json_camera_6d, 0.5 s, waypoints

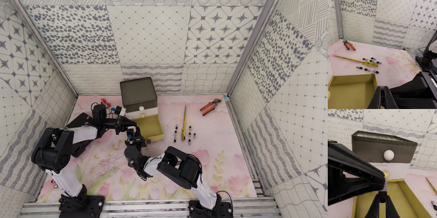R -141 113 860, -1 -77 63, 99 -9 -9, 10. L -156 84 846, 100 5 5, 1 66 -75, 8. Camera 908, 1 -61 -79
{"right": {"position": [-0.141, 0.113, 0.860], "rotation": [-0.131, -0.627, -0.768, 0.991, -0.092, -0.094], "gripper": 0.010}, "left": {"position": [-0.156, 0.084, 0.846], "rotation": [0.071, -0.751, -0.656, 0.007, 0.658, -0.753], "gripper": 0.008}}

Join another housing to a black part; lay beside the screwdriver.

{"right": {"position": [-0.143, 0.113, 0.859], "rotation": [-0.135, -0.628, -0.766, 0.991, -0.096, -0.096], "gripper": 0.000}, "left": {"position": [-0.157, 0.085, 0.844], "rotation": [0.065, -0.742, -0.667, 0.002, 0.669, -0.743], "gripper": 0.000}}
